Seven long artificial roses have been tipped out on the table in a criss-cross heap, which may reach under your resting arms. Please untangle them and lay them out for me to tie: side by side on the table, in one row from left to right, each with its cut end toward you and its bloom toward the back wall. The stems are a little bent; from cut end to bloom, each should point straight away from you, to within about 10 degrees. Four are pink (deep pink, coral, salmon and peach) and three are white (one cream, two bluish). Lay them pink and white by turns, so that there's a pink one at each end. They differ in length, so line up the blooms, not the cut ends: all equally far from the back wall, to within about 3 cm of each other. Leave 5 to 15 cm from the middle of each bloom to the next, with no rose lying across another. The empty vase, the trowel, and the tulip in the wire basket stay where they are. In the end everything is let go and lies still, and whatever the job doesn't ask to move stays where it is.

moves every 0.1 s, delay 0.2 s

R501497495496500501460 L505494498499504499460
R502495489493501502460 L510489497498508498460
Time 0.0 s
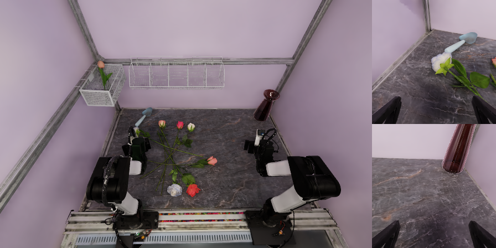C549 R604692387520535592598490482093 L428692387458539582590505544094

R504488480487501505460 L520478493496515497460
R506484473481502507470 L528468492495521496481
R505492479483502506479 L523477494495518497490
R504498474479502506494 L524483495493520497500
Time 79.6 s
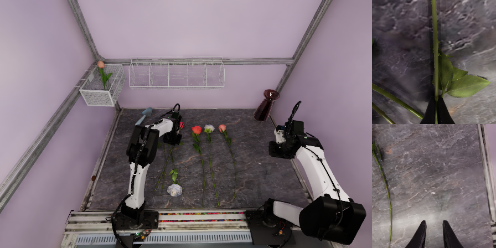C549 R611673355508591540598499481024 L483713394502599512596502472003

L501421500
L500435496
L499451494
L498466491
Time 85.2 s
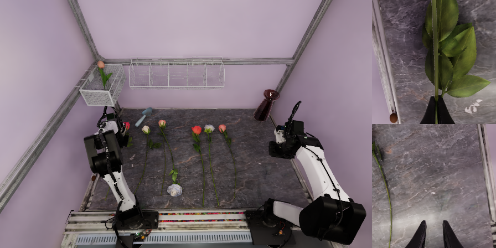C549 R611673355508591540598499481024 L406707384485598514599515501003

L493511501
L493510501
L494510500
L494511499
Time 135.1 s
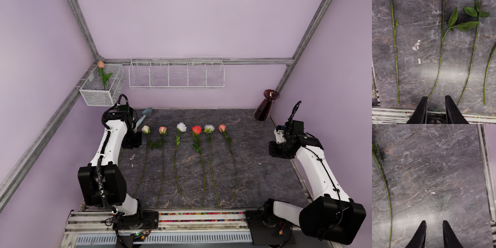C549 R611673355508591540598499481024 L439671361498599513600501510024

done
